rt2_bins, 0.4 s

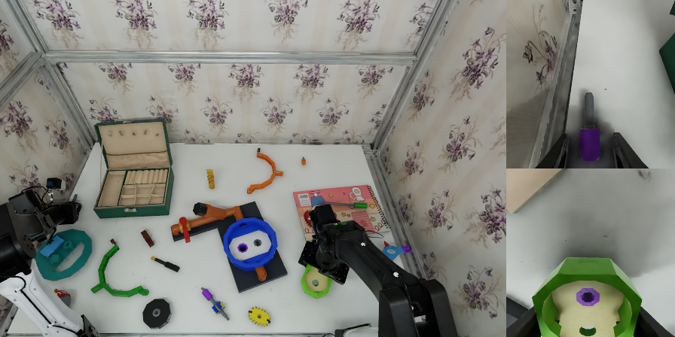R 213 -269 41, 8 -3 -100, -46 -89 -1, 77. L 438 536 14, 77 6 -64, 8 -100 0, 42. Camera -113 -62 867, 65 -1 -76, 0 -100 2

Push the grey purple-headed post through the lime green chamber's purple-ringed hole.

0 128 128 128 128 128 128 151 128 129 128 128 128 129 209
